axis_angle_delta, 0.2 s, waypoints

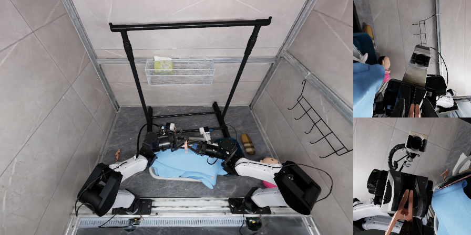R 235 13 244, 27 96 2, 34 -8 -94, 3. L 263 22 256, 24 -97 2, -11 -1 99, 18. Camera -129 70 890, 65 0 -76, 0 -100 -1

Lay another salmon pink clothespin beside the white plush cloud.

right position: 0.0 0.0 0.2; rotation: 0.24 -0.95 0.22 0.7; gripper: 0.0
left position: 0.4 -0.1 0.6; rotation: 0.03 -0.98 0.19 1.7; gripper: 0.0
